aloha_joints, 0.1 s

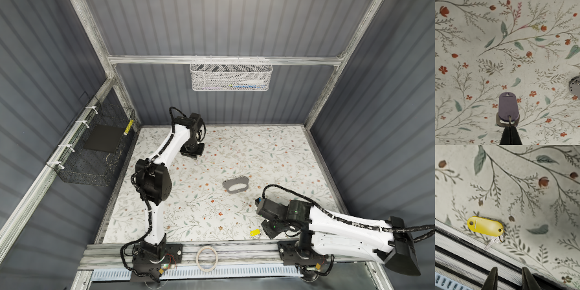R joints 63 57 36 -59 1 34, 73 -157 71, 8 15 -99, 49 -87 -9, 21. L joints -20 118 115 -82 3 -6, 386 158 155, 6 -7 -100, -24 -97 6, 2. Camera -119 67 876, 63 -2 -78, -3 -100 1
[-0.346, 2.059, 2.000, -1.426, 0.051, -0.112, 0.02, 1.106, 0.996, 0.626, -1.036, 0.014, 0.600, 0.22]

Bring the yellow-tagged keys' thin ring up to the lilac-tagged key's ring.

[-0.346, 2.059, 2.000, -1.426, 0.051, -0.112, 0.00, 0.839, 0.972, 0.574, -1.008, -0.256, 0.382, 0.23]
